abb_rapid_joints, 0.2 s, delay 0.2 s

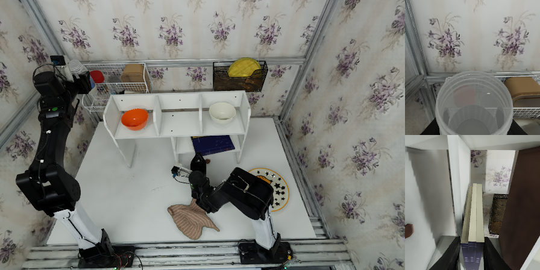R joints 51 113 40 67 51 -87, 369 -51 138, 100 0 -4, 4 1 100, 26. L joints 15 107 111 -3 15 1, 561 413 453, 100 1 1, 1 -100 -2, 53. Camera -144 -63 876, 66 -1 -75, -2 -100 -1
T_ROB_R: MoveAbsJ [50.7,112.6,40.2,67.4,51.4,-86.8], vmax, fine, tool0;
T_ROB_R: g_MoveTo 25.6;
T_ROB_L: MoveAbsJ [14.9,107.3,111.0,-3.5,14.8,0.8], vmax, fine, tool0;
T_ROB_L: g_MoveTo 53.2;

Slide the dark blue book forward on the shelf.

T_ROB_R: MoveAbsJ [53.7,113.4,41.6,67.2,55.1,-87.5], vmax, fine, tool0;
T_ROB_R: g_MoveTo 15.4;
T_ROB_L: MoveAbsJ [15.1,98.3,106.9,-5.4,15.4,-1.3], vmax, fine, tool0;
T_ROB_L: g_MoveTo 42.3;
